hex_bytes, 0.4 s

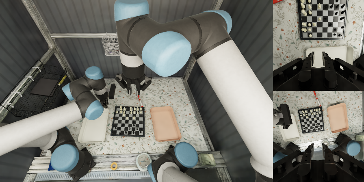R -13 371 298, 0 100 0, 99 0 -15, 22. L -208 668 424, 0 100 0, -3 0 -100, 22. Camera 876, 0 78 63, 100 1 0

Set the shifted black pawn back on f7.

800800800800800800BD6A93B51A36805804BEABD6
